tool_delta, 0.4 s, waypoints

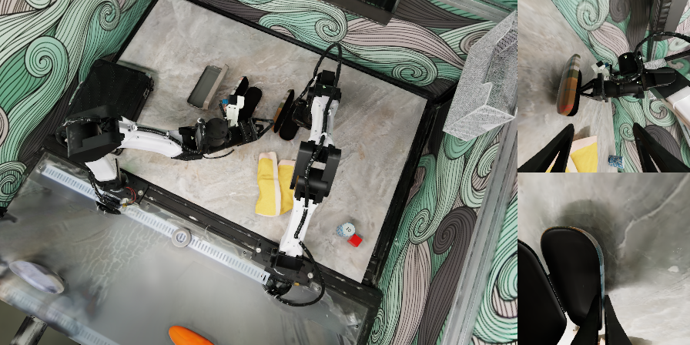R 144 988 422, -20 97 11, 88 23 -42, 6. L 15 863 361, 88 26 41, 36 -91 -21, 75. Camera 1010, 0 97 24, 100 0 0

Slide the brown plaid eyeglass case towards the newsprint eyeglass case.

R501499490500500502554 L500500500501499500501
